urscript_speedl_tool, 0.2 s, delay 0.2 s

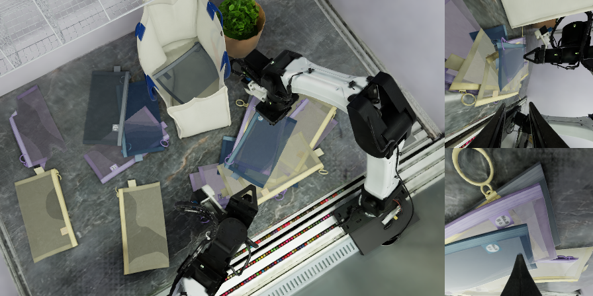R 146 979 351, 8 99 -8, 70 0 71, 0. L 63 892 119, 41 48 77, 22 -88 43, 36. Camera 1010, 0 97 26, 100 0 0

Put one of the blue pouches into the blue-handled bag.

speedl(in_tool([-0.001, 0.000, -0.002, 0.00, 0.00, 0.02]), a=5) # right
rq_move(255) # right
speedl(in_tool([-0.012, -0.003, 0.106, -0.13, -0.08, 0.03]), a=5) # left
rq_move(157) # left
